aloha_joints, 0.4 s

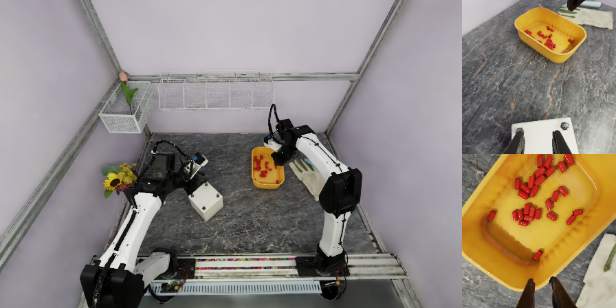R joints 17 115 109 -73 -2 -21, 411 -170 148, 18 11 -98, 61 -79 3, 17. L joints -8 63 58 -41 36 31, 281 165 230, 46 -66 -60, -81 -59 2, 22. Camera -124 60 877, 63 -1 -78, -2 -100 0
[-0.132, 1.106, 1.012, -0.709, 0.628, 0.538, 0.24, 0.304, 2.001, 1.905, -1.267, -0.037, -0.369, 0.19]

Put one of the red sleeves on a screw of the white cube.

[-0.135, 1.104, 1.031, -0.722, 0.647, 0.541, 0.24, 0.315, 2.034, 1.954, -1.343, -0.051, -0.388, 0.18]
